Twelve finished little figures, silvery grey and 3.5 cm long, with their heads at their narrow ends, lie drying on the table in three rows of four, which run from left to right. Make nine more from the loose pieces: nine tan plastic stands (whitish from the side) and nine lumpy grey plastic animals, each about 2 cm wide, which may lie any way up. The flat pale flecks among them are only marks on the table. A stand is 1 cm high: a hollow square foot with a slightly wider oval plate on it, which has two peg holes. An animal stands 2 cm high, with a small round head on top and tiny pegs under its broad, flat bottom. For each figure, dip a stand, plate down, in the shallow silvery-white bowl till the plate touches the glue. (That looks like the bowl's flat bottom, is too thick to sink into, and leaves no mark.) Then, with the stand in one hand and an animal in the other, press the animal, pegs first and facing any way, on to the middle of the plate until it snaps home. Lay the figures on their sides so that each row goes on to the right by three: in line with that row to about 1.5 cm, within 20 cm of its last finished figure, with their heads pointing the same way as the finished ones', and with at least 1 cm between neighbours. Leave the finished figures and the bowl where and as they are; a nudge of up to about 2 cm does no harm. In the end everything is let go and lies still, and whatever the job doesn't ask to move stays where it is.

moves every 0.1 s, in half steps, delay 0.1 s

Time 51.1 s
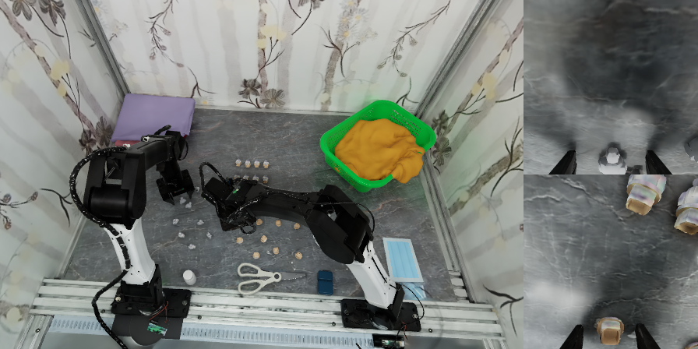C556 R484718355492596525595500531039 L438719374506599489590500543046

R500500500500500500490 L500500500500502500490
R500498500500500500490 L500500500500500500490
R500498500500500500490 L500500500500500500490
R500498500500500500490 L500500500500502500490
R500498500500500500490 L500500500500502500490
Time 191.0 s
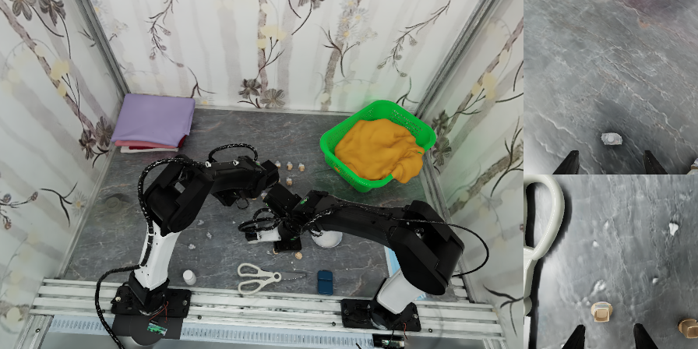C556 R515711333473596500488497599038 L468711381441569541556499583043

R507500490
R504500495
hold
hold
R498498504
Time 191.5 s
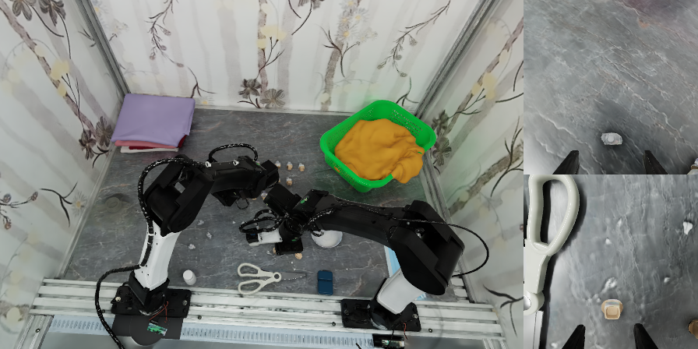C556 R515711332474597496486500599038 L468711381441569541556499583043

R498498504
R498498504
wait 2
R498514504502498501500 L493508505
R498528504502496501500 L486514511
R501534503 L483518512
R503540499 L482524509
R506538496 L481530507
R504534495 L485530504
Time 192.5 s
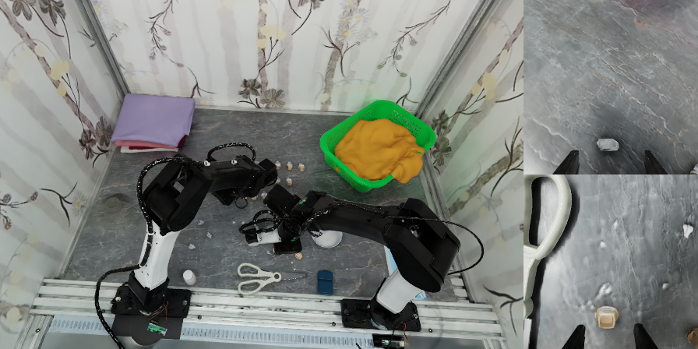C556 R515714333474596497485499599038 L467712382442570541557498582043

R504532495 L487532505
R504526495 L488534503
R507520495 L487534500
R507516495 L487534498
R508516493 L487528498
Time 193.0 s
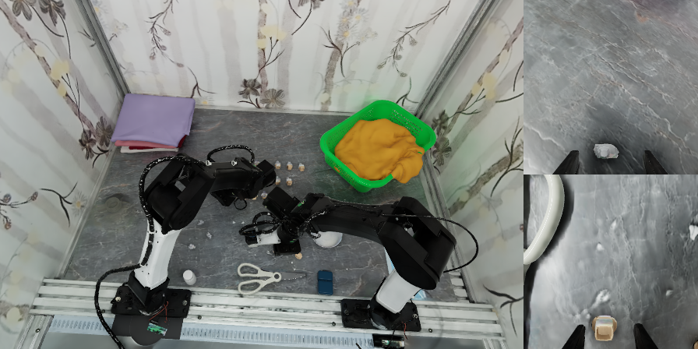C556 R514716333473596497485499599038 L466715383442570542557498582043

R509516491 L489522499
R509516491 L487516498
R508514493 L487516498
R504508495 L487514498
R501504498 L487514498
